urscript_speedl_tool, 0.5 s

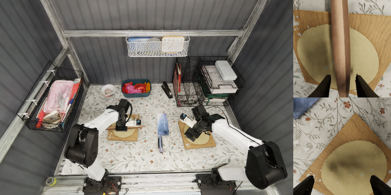R 277 803 385, -9 96 26, 68 -13 72, 88. L -158 821 426, -2 98 18, 2 18 -98, 40. Camera 882, -1 77 63, 100 1 0

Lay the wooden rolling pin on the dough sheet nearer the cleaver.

speedl(in_tool([0.000, 0.000, 0.000, 0.00, 0.00, 0.00]), a=5) # right
rq_move(0) # right
speedl(in_tool([0.000, -0.002, 0.026, -0.14, 0.00, -0.02]), a=5) # left
rq_move(140) # left
